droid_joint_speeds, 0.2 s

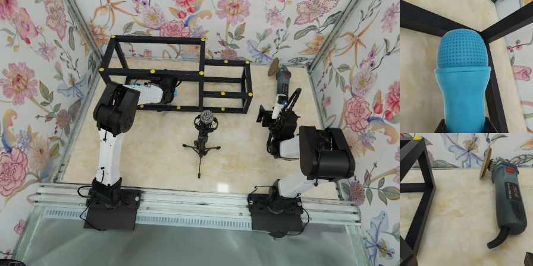R joints -3 91 17 57 -1 0, 382 -320 100, 96 -3 -29, -3 -100 0, 93. L joints -23 128 83 -12 -53 -104, 506 240 53, 61 62 -50, 71 -14 69, 31. Camera -155 -19 848, 48 1 -88, 3 -100 1

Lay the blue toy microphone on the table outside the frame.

[0.00, 0.00, 0.00, 0.00, 0.00, 0.00, 0.00, -0.03, 0.00, -0.08, 0.14, -0.36, -0.06, 0.72]
